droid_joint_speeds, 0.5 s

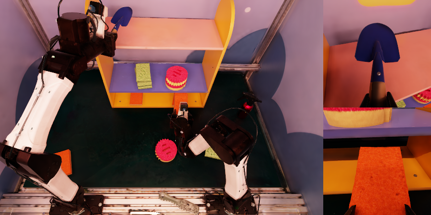R joints 39 116 38 61 39 11, 410 -123 75, 97 -5 -24, -6 -100 0, 55. L joints -16 96 115 -35 2 0, 470 154 460, 90 -32 -28, -33 -94 1, 20. Camera -104 -4 857, 57 -2 -82, 0 -100 3

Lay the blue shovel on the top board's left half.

[0.00, 0.00, 0.00, 0.00, 0.00, 0.00, 0.56, 0.00, -0.01, -0.02, 0.02, 0.00, -0.01, 0.93]
